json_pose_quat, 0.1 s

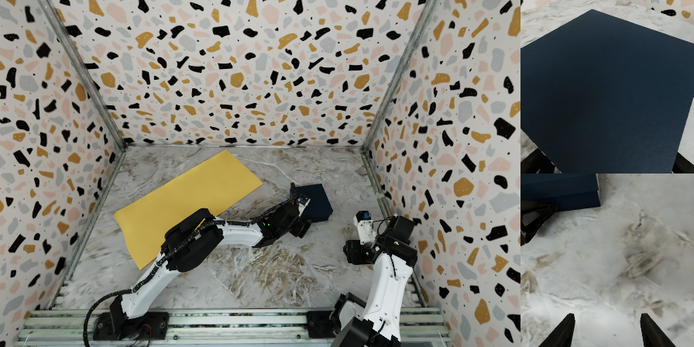R 190 -363 107, 48 9 -87, 8 -99 -6, 58. L 357 -218 30, 62 -60 -51, -69 -72 1, 84. Camera -145 -44 875, 64 -3 -77, -1 -100 2
{"right": {"position": [0.190, -0.363, 0.107], "rotation": [0.040, -0.966, -0.031, -0.252], "gripper": 0.058}, "left": {"position": [0.357, -0.218, 0.030], "rotation": [0.186, 0.808, -0.321, 0.458], "gripper": 0.084}}

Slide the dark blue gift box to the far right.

{"right": {"position": [0.196, -0.376, 0.111], "rotation": [0.008, -0.964, -0.027, -0.265], "gripper": 0.059}, "left": {"position": [0.403, -0.228, 0.034], "rotation": [0.206, 0.781, -0.338, 0.483], "gripper": 0.083}}
